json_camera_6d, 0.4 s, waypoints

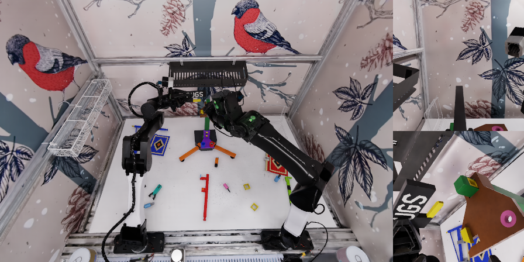R 59 -89 727, -28 -35 90, 61 66 44, 45. L -30 -159 780, 96 -22 -17, 7 78 -62, 8. Camera 876, -1 -65 -76
{"right": {"position": [0.059, -0.089, 0.727], "rotation": [0.746, -0.666, -0.026, 0.606, 0.662, 0.442], "gripper": 0.045}, "left": {"position": [-0.030, -0.159, 0.780], "rotation": [-0.269, -0.580, -0.769, 0.071, 0.784, -0.616], "gripper": 0.008}}

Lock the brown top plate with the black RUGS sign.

{"right": {"position": [0.059, -0.089, 0.726], "rotation": [0.748, -0.664, -0.023, 0.603, 0.663, 0.444], "gripper": 0.045}, "left": {"position": [-0.022, -0.157, 0.796], "rotation": [-0.260, -0.614, -0.745, 0.061, 0.760, -0.647], "gripper": 0.000}}
